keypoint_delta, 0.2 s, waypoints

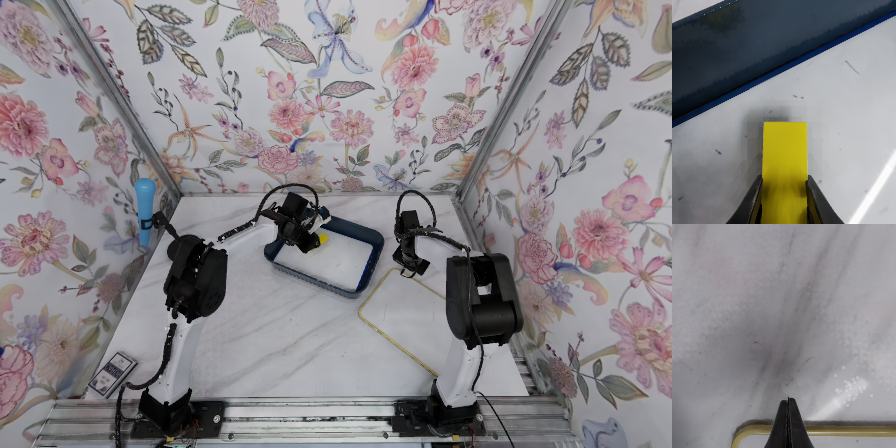R 248 760 468, 25 92 30, 77 0 -64, 0. L -69 751 549, 43 84 33, 63 -1 -78, 28. Camera 794, 0 77 64, 100 0 0

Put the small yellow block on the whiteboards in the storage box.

R500499500499501500499501500 L506517505485499524521498480
